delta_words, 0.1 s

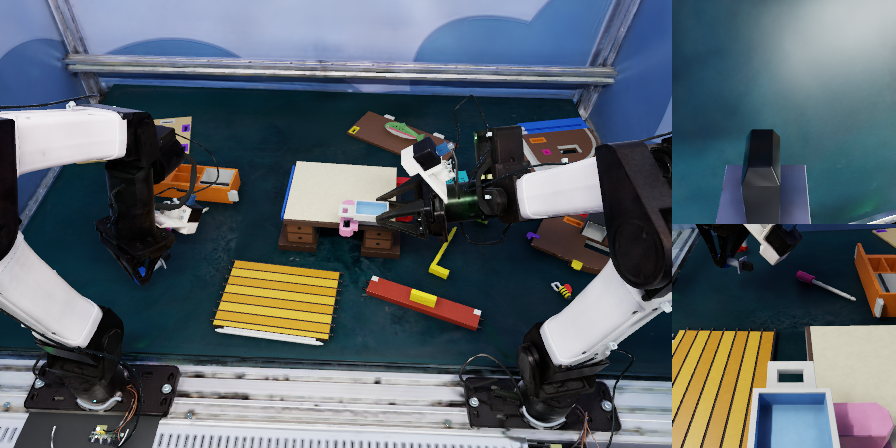R 77 552 534, -97 25 8, 9 2 100, 34. L -304 625 467, -14 97 -21, 79 -2 -61, 16. Camera 686, 0 74 68, 100 0 0

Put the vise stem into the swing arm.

R right 0 close 34 L right 1 up 5 away 8 tipaway 1 cw 14 tipleft 1 close 16
